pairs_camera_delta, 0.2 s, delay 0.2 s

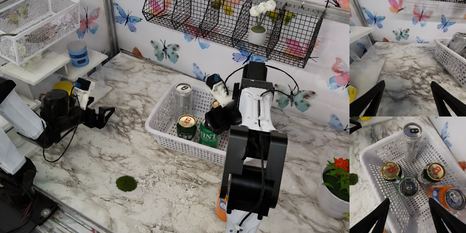R 127 8 960, -35 23 91, 80 -43 41, 81. L -243 -38 1095, 56 -35 75, 82 36 -44, 93. Camera 823, 0 -73 -69

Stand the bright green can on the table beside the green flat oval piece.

R: position x=-9 y=-1 z=+13 rotation rx=-1.2 ry=-5.5 rz=-2.0 grip=-5 | L: position x=+0 y=+0 z=+0
